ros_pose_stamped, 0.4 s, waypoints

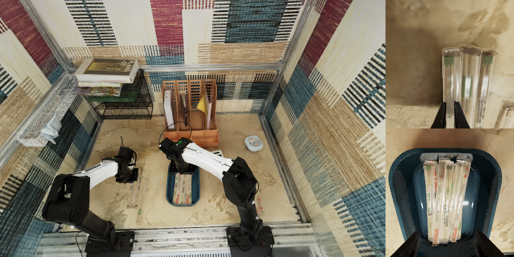R 266 -17 116, 10 -1 -100, -3 -100 1, 69. L 282 264 16, 15 1 -99, 1 -100 -1, 9. Camera -112 -59 915, 63 -1 -77, -3 -100 -1
right_pose: {position: {x: 0.2663, y: -0.0174, z: 0.1163}, orientation: {x: 0.999, y: -0.014, z: 0.050, w: 0.004}}
right_gripper: {position: 0.0692}
left_pose: {position: {x: 0.2815, y: 0.2643, z: 0.0162}, orientation: {x: -0.997, y: -0.003, z: -0.077, w: 0.004}}
left_gripper: {position: 0.0088}

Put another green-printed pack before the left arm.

right_pose: {position: {x: 0.2657, y: -0.0181, z: 0.1153}, orientation: {x: 0.999, y: -0.014, z: 0.048, w: 0.006}}
right_gripper: {position: 0.0698}
left_pose: {position: {x: 0.2824, y: 0.2643, z: 0.0182}, orientation: {x: -0.997, y: -0.003, z: -0.081, w: 0.003}}
left_gripper: {position: 0.0000}
